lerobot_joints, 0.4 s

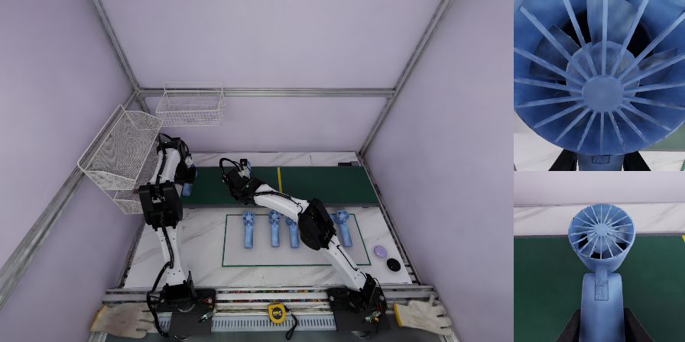R joints 51 141 125 -35 38 38, 457 108 114, 78 0 -62, 0 -100 0, 35. L joints 9 130 119 -76 1 8, 455 369 98, 8 0 -100, -1 -100 0, 34. Camera -118 64 894, 63 -1 -78, -1 -100 1
{"right_j1.pos": 50.6, "right_j2.pos": 140.7, "right_j3.pos": 124.6, "right_j4.pos": -35.0, "right_j5.pos": 37.8, "right_j6.pos": 38.0, "right_grip.pos": 38, "left_j1.pos": 8.6, "left_j2.pos": 129.6, "left_j3.pos": 119.3, "left_j4.pos": -75.6, "left_j5.pos": 1.2, "left_j6.pos": 8.1, "left_grip.pos": 37}

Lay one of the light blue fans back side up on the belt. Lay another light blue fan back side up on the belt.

{"right_j1.pos": 50.2, "right_j2.pos": 144.0, "right_j3.pos": 119.3, "right_j4.pos": -26.6, "right_j5.pos": 37.3, "right_j6.pos": 37.7, "right_grip.pos": 23, "left_j1.pos": 8.7, "left_j2.pos": 129.5, "left_j3.pos": 110.8, "left_j4.pos": -65.3, "left_j5.pos": 1.4, "left_j6.pos": 7.6, "left_grip.pos": 22}
